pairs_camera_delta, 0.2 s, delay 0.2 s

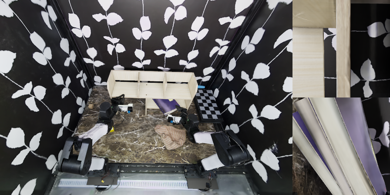R 217 108 906, -41 -53 74, 24 -85 -47, 92. L -162 -5 835, 41 -68 61, -3 66 75, 12. Camera 893, 2 -63 -78

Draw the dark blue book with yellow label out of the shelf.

R: position x=+16 y=+22 z=+23 rotation rx=-3.0 ry=+3.7 rz=+3.2 grip=+1 | L: position x=+0 y=+7 z=+11 rotation rx=-2.1 ry=-0.4 rz=-0.2 grip=-12
